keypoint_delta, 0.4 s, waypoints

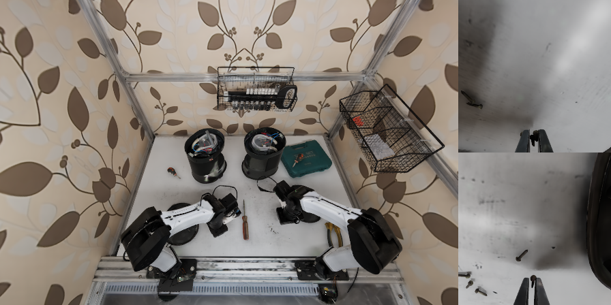R 246 881 286, 1 100 -2, 99 -1 14, 3. L -70 879 252, -2 100 -1, 48 0 -88, 7. Camera 909, -1 79 61, 100 2 0

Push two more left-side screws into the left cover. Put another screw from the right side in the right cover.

R500487499501501506492501505 L502489502501499506505499497
